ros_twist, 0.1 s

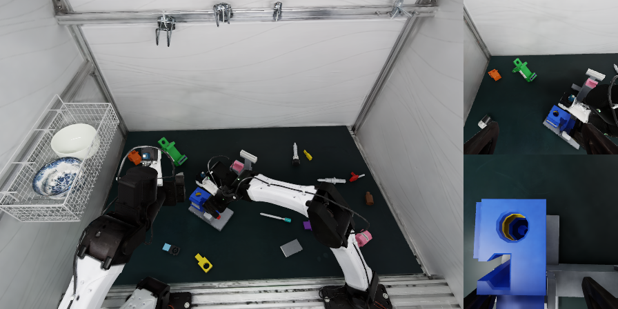R 321 132 74, 28 41 -87, 82 -58 -1, 88. L 251 253 338, 88 -5 -47, -5 -100 0, 89. Camera -129 82 875, 64 -2 -77, -4 -100 -1

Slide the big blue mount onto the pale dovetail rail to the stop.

right_twist: {linear: {x: 0.021, y: -0.017, z: 0.002}, angular: {x: 0.00, y: 0.00, z: 0.00}}
right_gripper: {position: 0.089}
left_twist: {linear: {x: 0.000, y: 0.000, z: 0.000}, angular: {x: 0.00, y: 0.00, z: 0.00}}
left_gripper: {position: 0.089}
